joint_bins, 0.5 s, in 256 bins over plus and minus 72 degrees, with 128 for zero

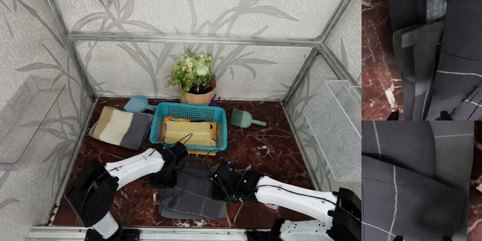R joints 55 75 42 -40 5 59, 161 -97 62, 24 20 -95, -6 -97 -22, 36. L joints -44 93 61 -60 0 -46, 190 122 60, -2 3 -100, 3 -100 -3, 37. Camera -126 67 891, 62 -1 -78, 1 -100 2

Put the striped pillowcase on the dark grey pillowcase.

89 129 141 117 118 71 116 156 103 115 141 118 167 103
